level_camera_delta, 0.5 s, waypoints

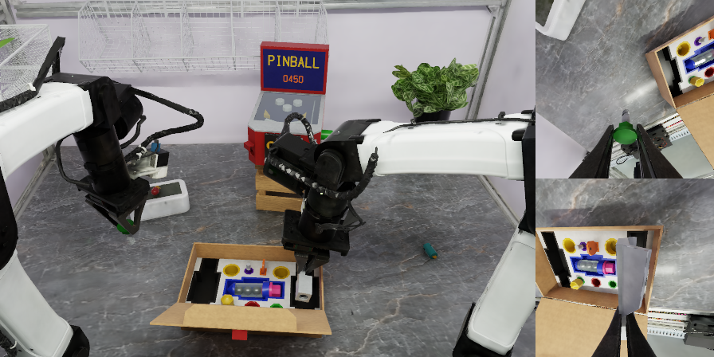R 56 558 529, -19 98 6, 98 19 -7, 8. L -241 511 584, 4 100 6, 84 0 -55, 27. Camera 678, 0 58 81, 100 0 0

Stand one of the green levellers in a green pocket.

R502505507499500497492 L500500500500500500489
